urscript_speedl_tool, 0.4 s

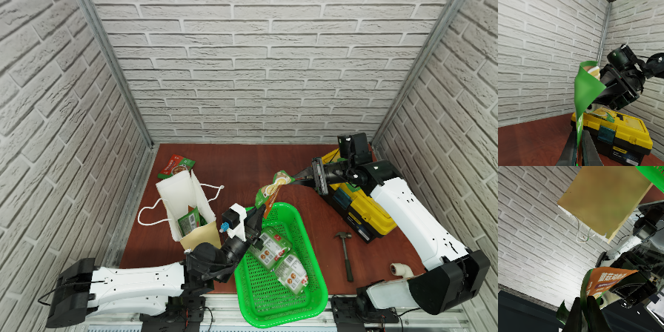R 115 534 383, -97 23 -3, 17 60 -78, 4. L 29 543 301, 55 -25 80, 78 -17 -60, 3. Camera 883, 0 78 63, 100 0 0

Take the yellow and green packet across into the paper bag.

speedl(in_tool([-0.001, -0.001, 0.000, 0.01, 0.00, 0.02]), a=5) # right
rq_move(183) # right
speedl(in_tool([0.002, 0.002, 0.001, -0.01, 0.00, 0.04]), a=5) # left
rq_move(254) # left
